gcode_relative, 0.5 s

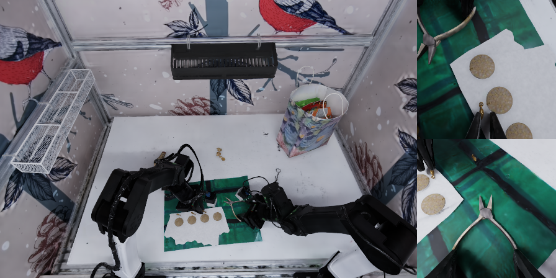R 247 -68 18, 40 60 -70, 83 -56 0, 65. L 247 95 24, -23 -52 -82, -94 34 5, 12. Camera -123 64 886, 64 0 -77, -2 -100 -1

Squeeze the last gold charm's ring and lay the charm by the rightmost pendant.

T1 G91 G1 X0.0 Y0.0 Z0.0 A0.0 B0.0 C0.0 S65.7
T2 G91 G1 X16.4 Y-2.8 Z19.7 A6.7 B-2.4 C8.5 S12.2
